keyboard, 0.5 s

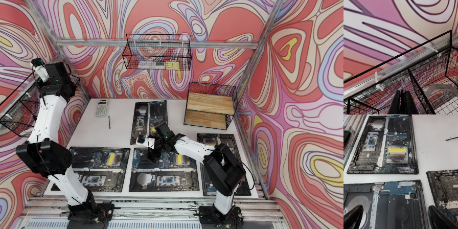R -138 734 352, -79 61 1, 2 2 100, 93. L -603 445 546, -92 21 33, 38 24 89, 4. Camera 846, 0 77 64, 100 -1 0

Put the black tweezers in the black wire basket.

L> a10 f26 x4
